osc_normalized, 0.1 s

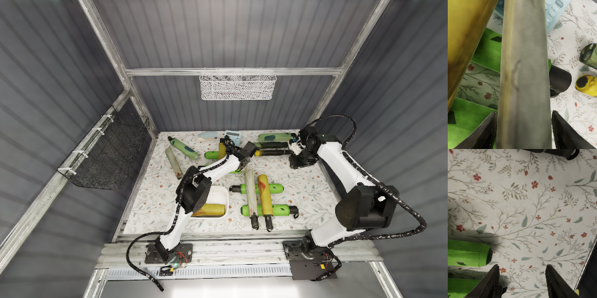R 350 -322 154, 20 -6 -98, 17 -98 10, 48. L 446 -34 78, 61 -2 -79, 33 -90 28, 54. Camera -53 57 795, 63 -1 -77, -2 -100 -1

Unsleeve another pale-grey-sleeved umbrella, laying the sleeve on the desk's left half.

[0.000, 0.000, 0.000, 0.000, 0.000, 0.000, -0.08, 0.000, 0.000, 0.000, -0.006, 0.000, -0.002, 0.68]
